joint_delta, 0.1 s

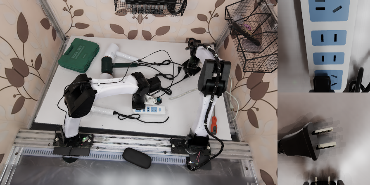R joints -2 131 105 -60 3 46, 452 -334 20, 5 -6 -100, -75 -66 0, 27. L joints -61 117 90 -65 -1 28, 195 -23 60, 0 3 -100, -100 -3 0, 14. Camera -131 -35 833, 47 2 -88, 5 -100 1

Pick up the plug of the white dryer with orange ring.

R500500500500500500492 L500512471541500500486
